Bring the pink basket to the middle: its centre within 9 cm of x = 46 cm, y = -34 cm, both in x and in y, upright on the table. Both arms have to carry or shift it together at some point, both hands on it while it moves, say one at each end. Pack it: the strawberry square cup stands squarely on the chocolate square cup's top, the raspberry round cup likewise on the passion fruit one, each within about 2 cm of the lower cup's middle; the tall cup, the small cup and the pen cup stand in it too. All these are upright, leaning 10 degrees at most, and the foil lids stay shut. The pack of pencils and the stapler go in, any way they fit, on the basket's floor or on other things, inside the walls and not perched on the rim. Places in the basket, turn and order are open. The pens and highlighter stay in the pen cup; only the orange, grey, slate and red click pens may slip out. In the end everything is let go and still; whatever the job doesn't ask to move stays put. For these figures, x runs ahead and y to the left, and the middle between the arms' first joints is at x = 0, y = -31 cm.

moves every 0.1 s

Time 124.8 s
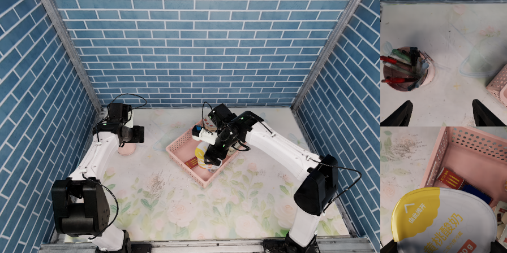C550 R522672358467593513540501592086 L441674382499582557600500501077

R500494499
R500494500
R501495500
R501495499
R501495500
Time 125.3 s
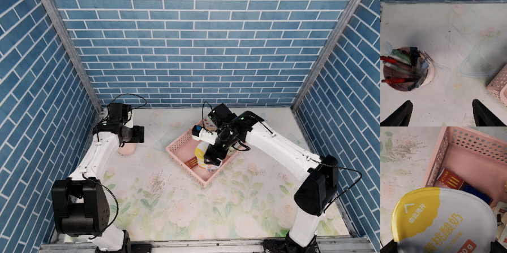C550 R521671358466593514539501592086 L441674382499582557600500501077

R501496500
hold
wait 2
R499508499
R499514497
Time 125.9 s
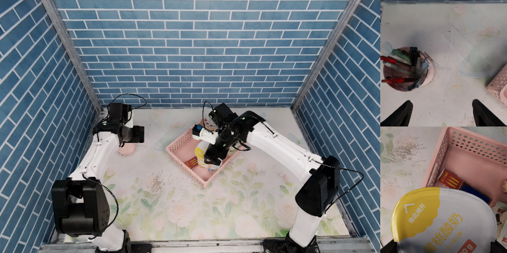C550 R521671358466593514539500592086 L441674382499582557600500501077

R498529498
R498538499
R497539502
R496526505
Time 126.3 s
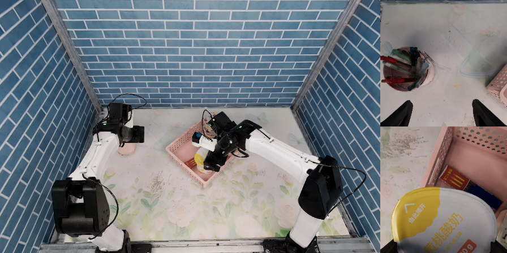C550 R521679356464592514538501592086 L441674382499582557600500501077

R499529505
R501535505499502497490
R503540504498502495490
R508542504497503493490
